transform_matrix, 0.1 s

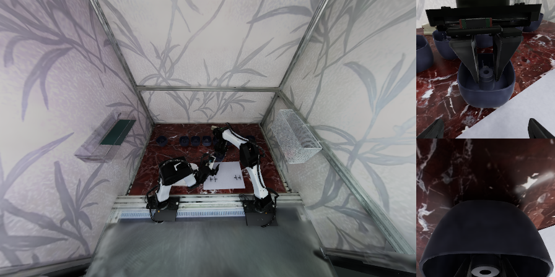R 352 -60 50, -19 7 -98, -45 -90 2, 25. L 277 -15 63, 82 -48 -30, -50 -86 -1, 80. Camera -140 32 867, 63 0 -78, 3 -100 2
right matrix: 0.874 -0.445 -0.193 0.352 -0.440 -0.895 0.075 -0.060 -0.206 0.020 -0.978 0.050; gripper: 0.025
left matrix: 0.258 -0.503 0.825 0.277 -0.162 -0.864 -0.476 -0.015 0.952 -0.011 -0.305 0.063; gripper: 0.080

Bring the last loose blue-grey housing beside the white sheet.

right matrix: 0.871 -0.453 -0.191 0.354 -0.443 -0.892 0.093 -0.059 -0.213 0.004 -0.977 0.050; gripper: 0.038
left matrix: 0.257 -0.506 0.824 0.276 -0.162 -0.863 -0.479 -0.015 0.953 -0.010 -0.304 0.063; gripper: 0.093
